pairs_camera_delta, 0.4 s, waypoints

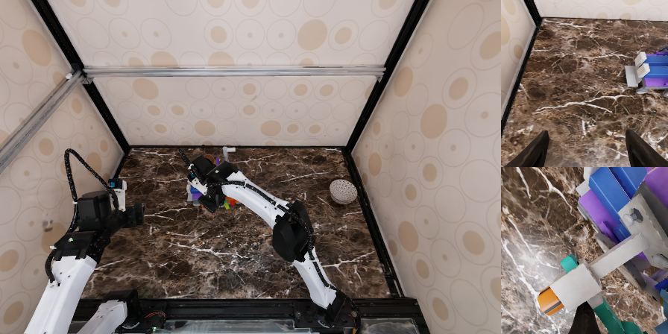R -139 131 858, -23 44 87, 59 -65 48, 0. L -391 134 765, -5 -17 98, 100 -5 4, 74. Camera 888, 1 -64 -77

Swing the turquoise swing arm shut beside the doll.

R: position x=+5 y=+3 z=-4 rotation rx=-1.3 ry=+0.3 rz=-0.4 | L: position x=+0 y=+0 z=+0 grip=+1
